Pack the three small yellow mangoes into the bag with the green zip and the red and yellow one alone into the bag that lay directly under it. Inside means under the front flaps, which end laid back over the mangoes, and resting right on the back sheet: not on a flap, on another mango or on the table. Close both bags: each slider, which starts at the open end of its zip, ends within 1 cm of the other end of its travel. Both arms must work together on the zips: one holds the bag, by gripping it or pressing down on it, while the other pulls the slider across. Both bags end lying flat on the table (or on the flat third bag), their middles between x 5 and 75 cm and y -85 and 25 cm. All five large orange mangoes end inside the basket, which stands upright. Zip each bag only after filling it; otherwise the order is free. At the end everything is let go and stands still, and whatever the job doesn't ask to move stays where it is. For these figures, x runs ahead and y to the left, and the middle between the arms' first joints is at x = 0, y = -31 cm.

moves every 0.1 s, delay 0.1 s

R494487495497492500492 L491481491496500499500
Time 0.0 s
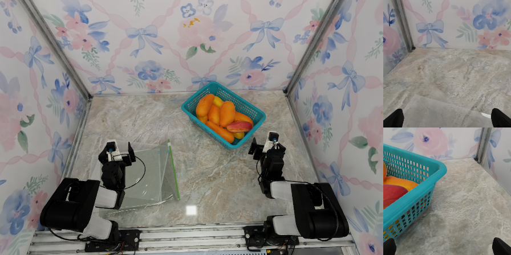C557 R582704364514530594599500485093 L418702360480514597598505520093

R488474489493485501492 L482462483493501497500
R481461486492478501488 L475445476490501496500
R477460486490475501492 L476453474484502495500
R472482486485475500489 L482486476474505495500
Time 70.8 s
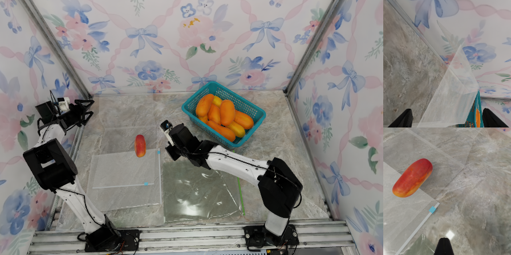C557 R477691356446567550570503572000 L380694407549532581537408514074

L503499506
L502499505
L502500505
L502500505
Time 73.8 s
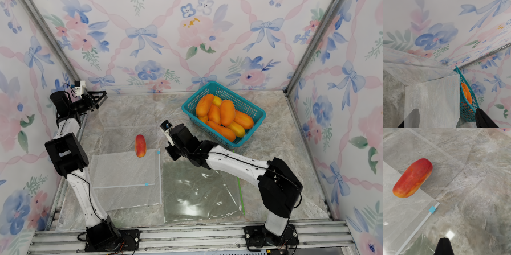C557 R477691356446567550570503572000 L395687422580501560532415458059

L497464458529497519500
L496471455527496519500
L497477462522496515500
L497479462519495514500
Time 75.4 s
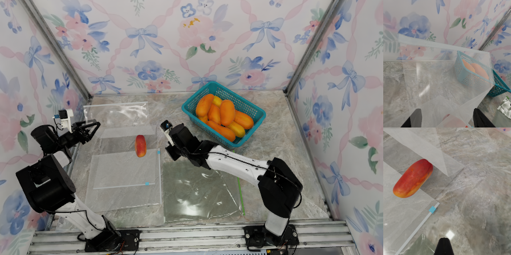C557 R477691356446567550570503572000 L398682375571502570562450439055

L500505461504492506500
L501506464503492505500
L500507464504491507500
L500510462505490508500
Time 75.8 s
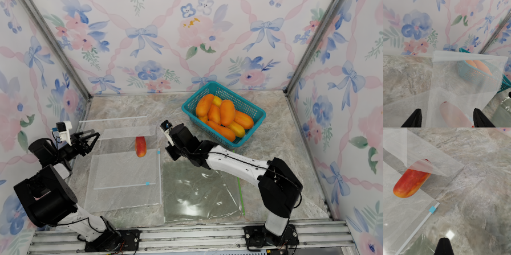C557 R477691356446567550570503572000 L399684364566503575567453443055

L499510466505490508500
L497511465506489509500
L496512464507489511500
L497511468506490510500
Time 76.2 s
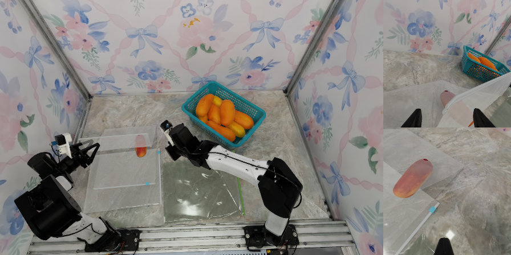C557 R477691356446567550570503572000 L399688354559504580574459447055

L494512468506487511500
L491515466506485512500
L490514469505486510500
L481510472505484511500
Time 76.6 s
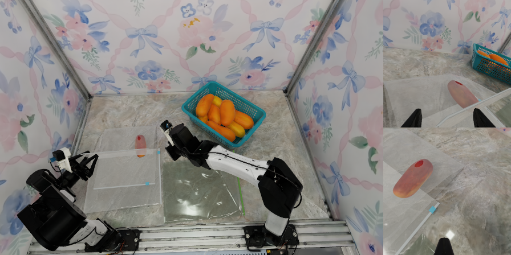C557 R477691356446567550570503572000 L397692343548505588583467456055

L475507474504483511500
L481506479503486509500
L479501483502487506500
L474498485501486504500
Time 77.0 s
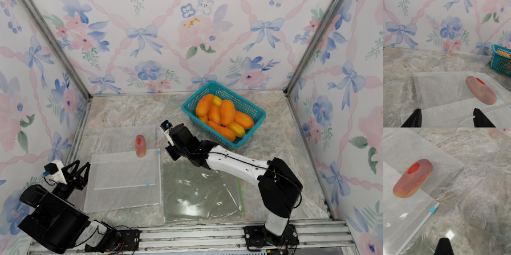C557 R477691356446567550570503572000 L389694336533505594592475469055

L479497486495486505500
L489498487489487506500
R486501504501493498500 L503498490482490509500
R473503508503486496500 L512507490476491507500
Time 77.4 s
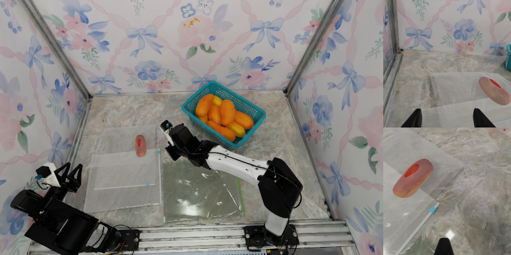C557 R477691356446567550570503572000 L383690333522509597597484480055

R460504512504480495500 L521519488471491504494
R454511514505477493500 L527525486468491502494
R455518511504475491500 L529524484468491504494
R456520510504474490500 L527521483468491506500
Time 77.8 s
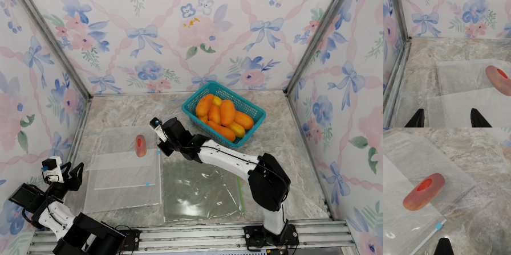C557 R466689360439566544557497582000 L388688332513530594599491489049

R457518509504474490500 L525521483468490507500
R458518508504474490500 L523522482467489507500
R463521506503476490500 L527524479471489505494
R468526503502477489500 L530525476475488502494
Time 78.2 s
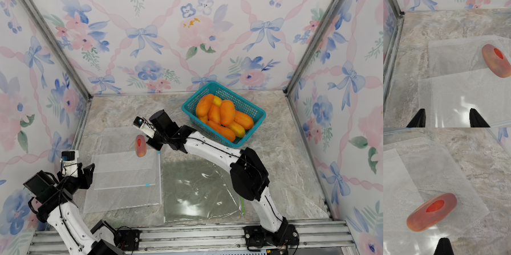C557 R452690365434566534536488593000 L399689331508554584600498492046

R475529500500480490500 L528524476480488501500
R480537499499484491500 L527525477482488500500
R482544498498488492500 L526529478482487499500
R482548499497491493500 L528531478483487499500
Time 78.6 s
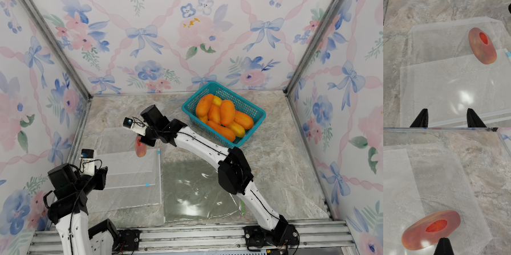C557 R443692368432569526519482597000 L412691329506566575600500492042

R485541499497494494500 L515528480486486500500
R489542499497496496500 L511526480487485502494
R490543498497497497500 L512526482487484503494
R488546499498497498500 L523527482487487503500
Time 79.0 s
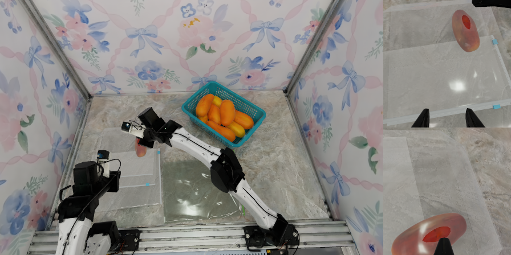C557 R440701369434571523514482597000 L426697325507575566600497492037

R488544499498497498500 L511523485489487503500
R491544497498497498500 L505522486491484504500
R493539496498497499500 L507520487492484504500
R494535496 L518520486491488504500
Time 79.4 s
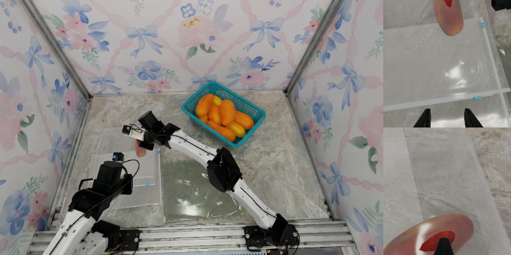C557 R439709370435573522514483598000 L436702323507581558600495495037

R493527496 L506515490494488504500
R495524497 L500510494499487504500
R498523497 L499507495503489503500
R501526496498498499500 L502508494504492503500
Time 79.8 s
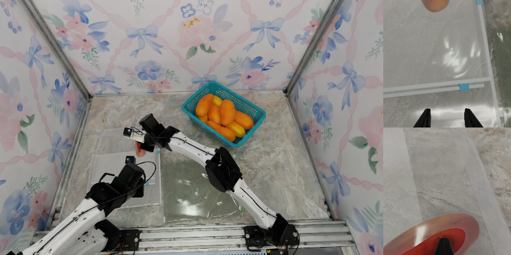C557 R439712370433571522513482597000 L443708320504587549600496498037

R504527495497499497500 L500511495503492503500
R506528494496499496500 L496512496503492504500
R506530493496498495500 L493512496502493505500
R507531493495498494500 L492510496502494505500
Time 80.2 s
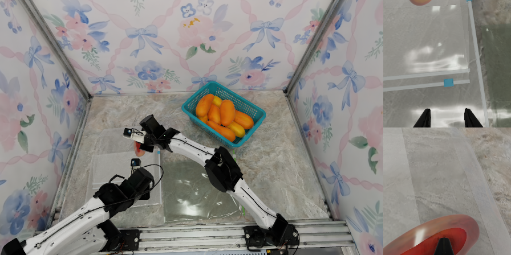C557 R438712371431568524514480597000 L449710318504587550600495500037

R508532492495498494500 L491509497503494505500
R509533492494499494500 L491510497503495505500
R510534492494499494500 L490511496502495505500
R510534492494499493500 L489509497502495506500
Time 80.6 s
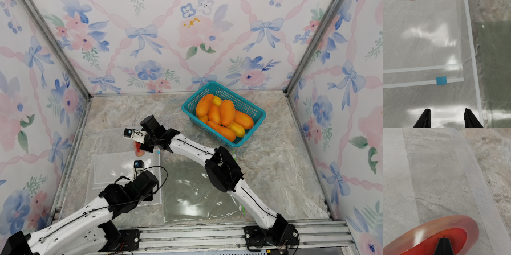C557 R438712371430567524513479597000 L451712317504586550600495501037

R510534492494499493500 L487507498502496506500
R510534492493499492500 L485505499503496506500
R510534492493499492500 L484504499503496506500
R510534492493500492500 L484504499503496506500
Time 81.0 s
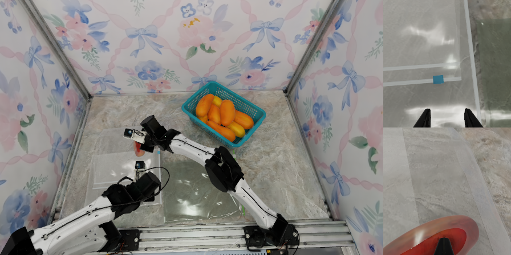C557 R438712371429567524513479597000 L452713317503587550600495502037

R510534492493500492500 L484504499502497506500
R509533492493500492500 L486503499502497505500
R509532493494500493500 L489501499501498504500
R508531493494500493500 L493501499
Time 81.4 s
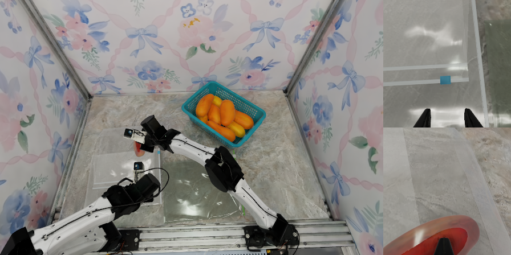C557 R438713371429567523513479597000 L450714317499586552600498504037

R508531493494500493500 L495501499
R508531494494500493500 L498501499
R508531493494500493500
R508530493495500493500
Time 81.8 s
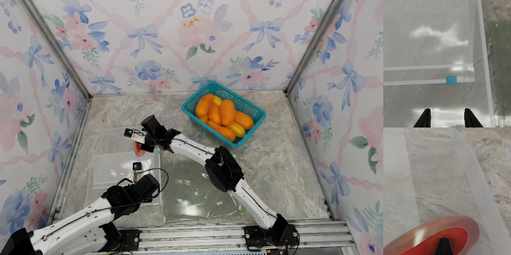C557 R438713371429567523512480597000 L448714317497585552600500505037

R508530494495500493500
R508531494495500493500
R508530493495500493500 L502509511500499499500
R508530493494501493500 L503515520500498499500
R508531494494501493500 L505519526
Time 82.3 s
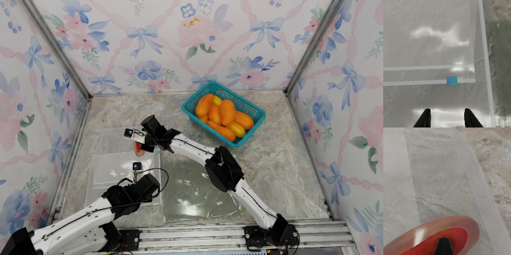C557 R438713371429567523512479597000 L448715318496586552600501507037

R508531494494501493500 L509512521501500497500
R508530494495500493500 L512510516502502496500
R508530494495500493500 L512510513503503495500
R508530494494501493500 L509514510501502496500
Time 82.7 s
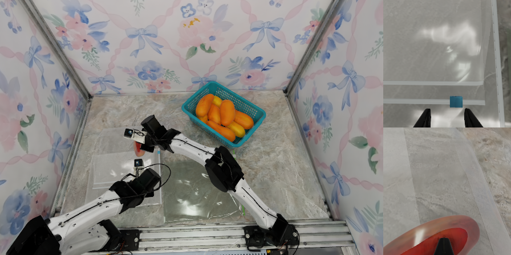C557 R438713371429567523512479597000 L447720323493586551599503510037

R508530494494501493500 L507512508501502497500
R508530494494501493500 L508508507501502497500
R508530494495501493500 L508507505501502496500
R508530493494501493500 L507508504500502497500
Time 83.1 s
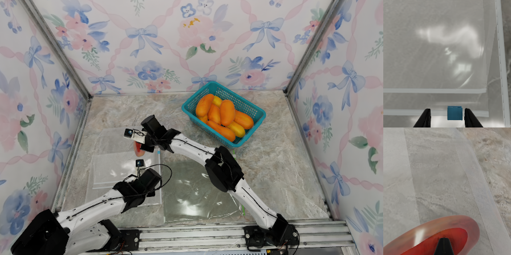C557 R438713371429567523512479597000 L447724324493586551599502510037

R508531493494501493500 L506510503500502497500
R508530494495501493500 L506510503500502498500
R508531494495501493500 L504508502
R509531494495501492500 L503506501
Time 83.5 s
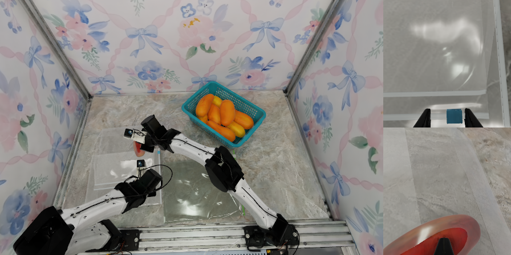C557 R438712370429566522512480597000 L449726325495585552600500510037

R509531494495501492500 L501506499
R509531494495501492500 L501506499498502500471
R509531494495501492500 L501506498498502500471
R509531494495501492500 L500506497497502500486
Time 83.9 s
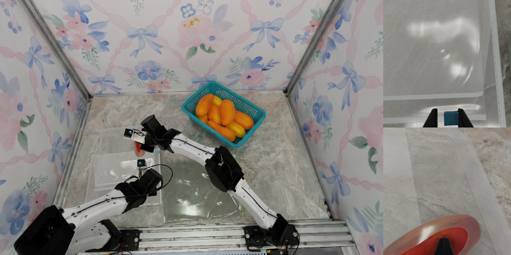C557 R437712370428566522511480597000 L449726326495584554600500509018

R509531494495501492500 L500506496497502500495
R509531494495501492500 L500506496497502500495
R509531494495501492500 L500506496497502500495
R509531495495501492500 L500506496497502500490
R509531495495502492500 L500506496497502500490
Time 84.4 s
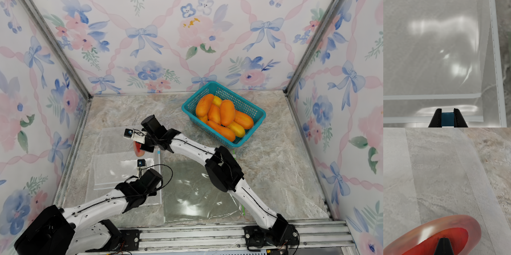C557 R437712370428566522511480597000 L449726326495584554600500509014

R509531494495502492500 L500506496497502500490
R509531494495501492500 L500506496497502500490
R509531494495501492500 L500506496497502500490
R509531494494501492500 L500506496497502500490
R509531494494501492500 L500506496497502500490
R509531494495501492500 L500506496497502500490
R509531494495501492500 L500501498497502500490
R509531494495502492500 L500496499497502500490
R509531494495502492500 L500496499497502500490
R509531494494501492500 L501496499
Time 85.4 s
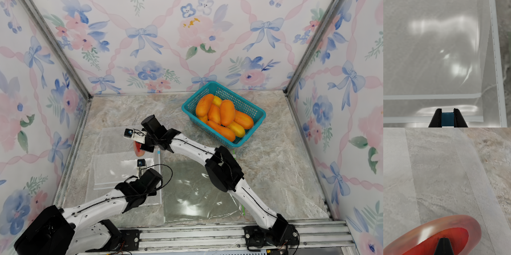C557 R438712371429566522511479597000 L449726326495584553600500509014

R508531494494501492500 L488496499
R508531494495501492500 L474496498
R508531494495501492500 L462497496499501499504
R508531494495501493500 L454498496500499501490
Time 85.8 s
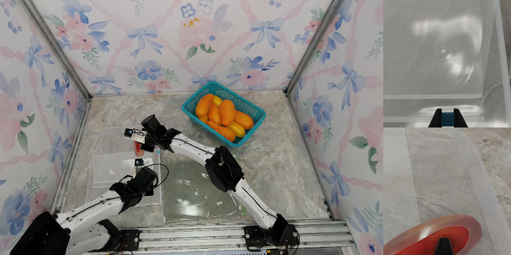C557 R438712371429566522511480597000 L445726326498585552600499506014

R508531494495501493500 L455498496500499501495
R508531494495501493500 L457498496499500501495
R508531494495502492500 L458498496499501501495
R509531494495502492500 L459498496
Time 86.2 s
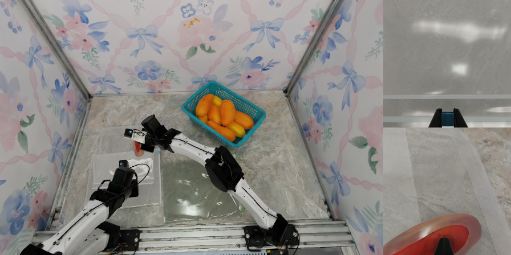C557 R438712370428566522511480597000 L428725324496586552600499509014

R509531494495502492500 L459499496
R508531494495501492500 L460499496
R508531494495501492500 L460498497
R508531494495501492500 L461498497501503500490
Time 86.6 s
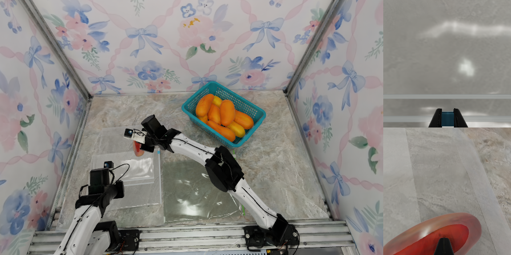C557 R438712370428566522511480597000 L415725323496586551599498511014

R508531494495501492500 L465497499501504500490
R508531494495501492500 L470495502502505500504
R508531494495501492500 L476494503502505500500
R508531494495502492500 L485494503502504501490
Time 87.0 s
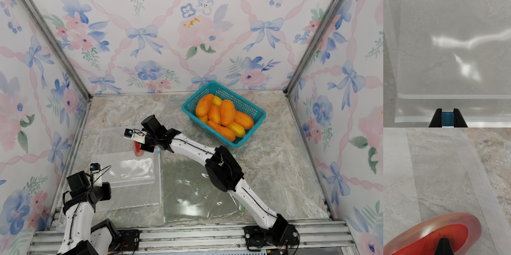C557 R437712370428566522511480597000 L403726321496585552599498511014

R509531494495502492500 L488495503502504500490
R508531494495502492500 L489496502501503500504
R509531494495501492500 L488496501
R508531494495501492500 L489495502501502501490
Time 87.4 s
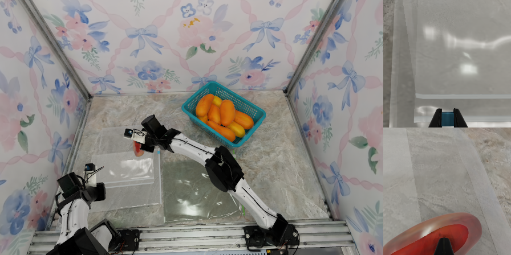C557 R437712370428566522511480597000 L398726321496585552600498510014

R509531494495502492500 L490496501
R509531494495502492500 L490497500500501500504
R509531495495502492500 L490497500
R509531495495502492500 L491497500500501500490
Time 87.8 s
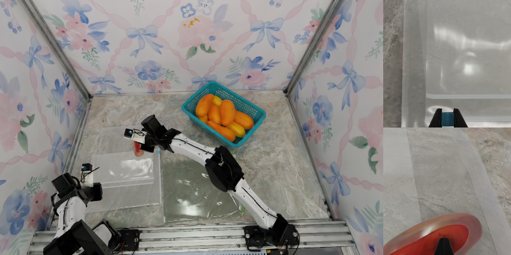C557 R437712370428566522511480597000 L395726321497585552600498509014

R509531495495502492500 L494497500
R509531495495502492500 L496497500500500500504
R509531495495502492500 L497497500
R509531495495502492500 L498497500499500500490
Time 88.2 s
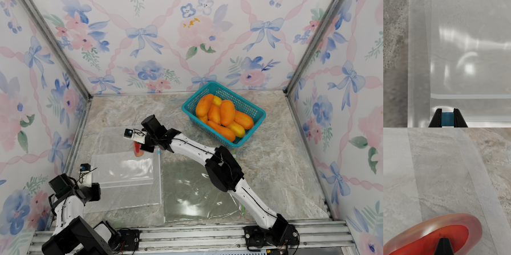C557 R437712370428566521510480597000 L394726321497585553600498508014

R509531495495502492500 L497497500
R509531495495502492500 L497497500499500500504
R509531495495502492500 L498497499
R509531495495502492500 L498497500500499500490
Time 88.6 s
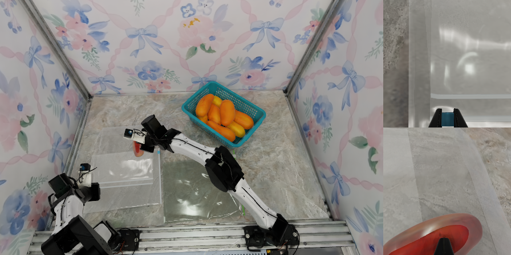C557 R437712370428566521510481598000 L394726321497585552600498507014

R509531496496502492500 L498497500
R509531496496502492500 L498497501501499500504
R509531496496502492500 L499497501
R509531496496503492500 L499498501501499500490
